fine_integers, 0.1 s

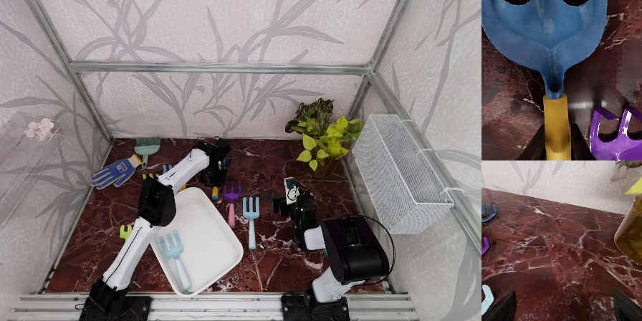R 377 -252 82, 92 16 -36, 21 -97 11, 94. L 444 28 19, 5 -5 -100, -5 -100 4, 22. Camera -135 -66 884, 64 -1 -77, 0 -100 1
37721,-25203,8191,-25379,-3610,-17647,9380,44373,2826,1862,30935,-795,764,2228

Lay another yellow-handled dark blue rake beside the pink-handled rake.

37729,-25198,8201,-25378,-3611,-17652,9380,44288,2827,1811,30933,-793,673,3570
